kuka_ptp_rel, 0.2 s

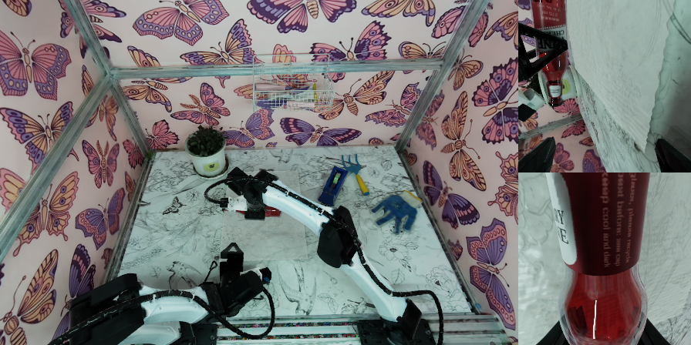R joints 51 147 142 -72 15 -39, 382 86 74, 33 2 -94, 94 -6 33, 49. L joints -66 70 13 4 -56 47, 213 159 61, 89 2 -45, -45 5 -89, 91. Camera -121 65 889, 64 0 -77, -2 -100 -2

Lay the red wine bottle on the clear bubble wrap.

R: PTP_REL {A1 0.06, A2 1.00, A3 0.30, A4 -3.13, A5 0.89, A6 -0.03}
R: GRIP(38.8)
L: PTP_REL {A1 0.21, A2 0.13, A3 0.07, A4 0.11, A5 0.05, A6 0.09}
